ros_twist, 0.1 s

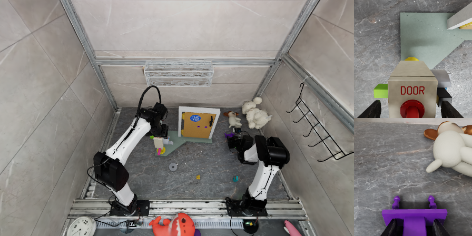R 440 -333 17, 89 12 -44, 14 -99 0, 42. L 335 166 214, 28 -3 -96, -9 -100 0, 68. Camera -120 63 901, 64 0 -77, 0 -100 0

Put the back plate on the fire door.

right_twist: {linear: {x: 0.000, y: 0.000, z: 0.000}, angular: {x: 0.00, y: 0.00, z: 0.00}}
right_gripper: {position: 0.000}
left_twist: {linear: {x: 0.000, y: 0.000, z: 0.000}, angular: {x: 0.00, y: 0.00, z: 0.00}}
left_gripper: {position: 0.069}
